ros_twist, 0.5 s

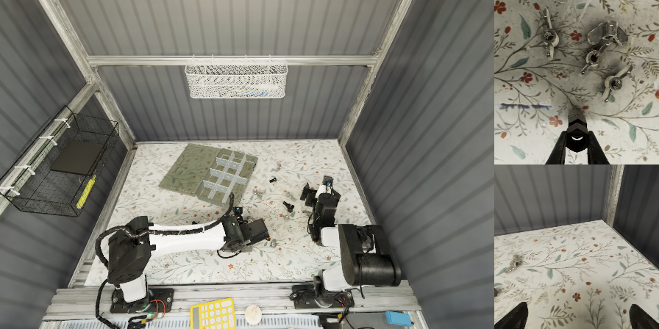R 371 -353 110, 94 -24 -26, -25 -97 -4, 94. L 173 -22 61, 34 -2 -94, -4 -100 1, 20. Camera -124 -50 874, 63 -1 -77, -2 -100 -1

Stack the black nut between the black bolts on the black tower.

right_twist: {linear: {x: 0.000, y: 0.000, z: 0.000}, angular: {x: 0.00, y: 0.00, z: 0.00}}
right_gripper: {position: 0.094}
left_twist: {linear: {x: -0.001, y: 0.001, z: 0.000}, angular: {x: 0.01, y: 0.00, z: 0.00}}
left_gripper: {position: 0.000}
